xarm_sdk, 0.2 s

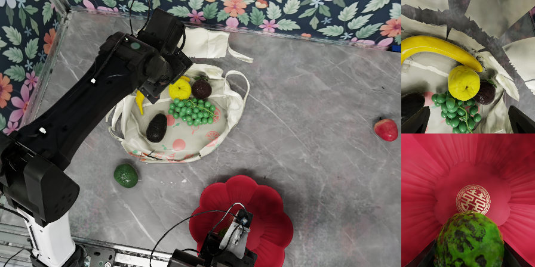R 98 -74 56, 32 -14 -94, -26 -96 5, 72. L 481 142 127, 35 -4 -93, 73 -61 30, 92. Camera 166 1 732, 28 6 -96, 16 -99 -1
right.set_servo_cartesian([97.7, -74.0, 56.1, 176.7, -20.4, -14.2])
right.set_gripper_position(652)
left.set_servo_cartesian([480.6, 141.8, 127.3, 162.0, -10.7, 53.8])
left.set_gripper_position(841)

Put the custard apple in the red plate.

right.set_servo_cartesian([95.6, -66.3, 49.5, 180.0, -20.1, -15.9])
right.set_gripper_position(287)
left.set_servo_cartesian([475.4, 139.4, 111.1, 164.3, -9.7, 53.4])
left.set_gripper_position(838)
